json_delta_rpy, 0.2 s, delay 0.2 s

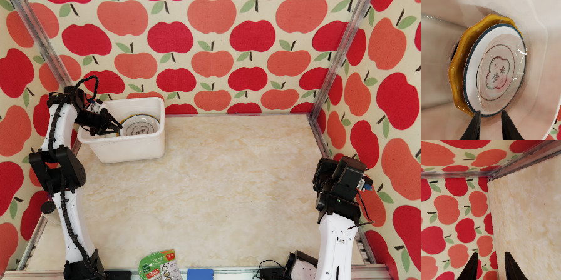R 288 -413 220, 86 -22 -46, -45 11 -89, 32. L 522 321 157, 33 -55 -77, 19 -76 62, 25. Camera -140 -54 858, 64 0 -76, -1 -100 -1

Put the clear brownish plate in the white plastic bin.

{"right": {"grip": 0.35}, "left": {"position": {"x": -1.1, "y": -2.4, "z": 23.9}, "rotation": {"roll": -2.4, "pitch": -3.4, "yaw": 0.2}}}
